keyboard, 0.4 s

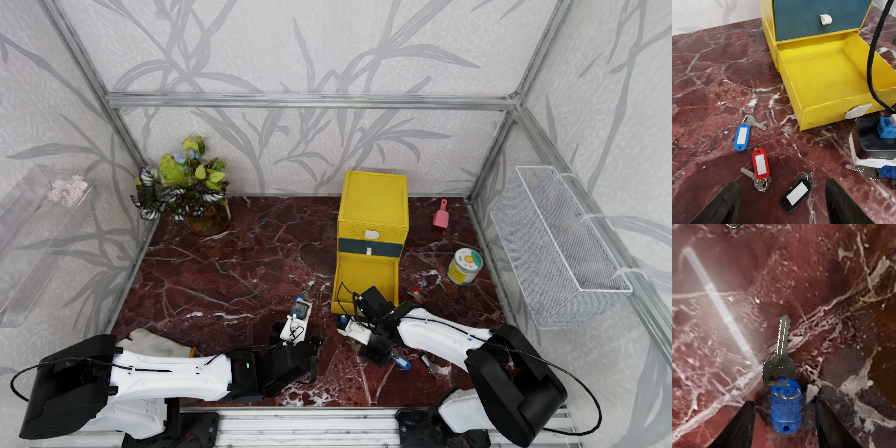R 103 878 286, -18 98 7, 44 2 90, 46. L -63 776 307, 29 52 80, 94 1 -35, 64. Camera 898, 1 78 63, 100 -1 0

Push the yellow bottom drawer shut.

R> d8 r49 s1 i2 e3 j1 z2 L> x1
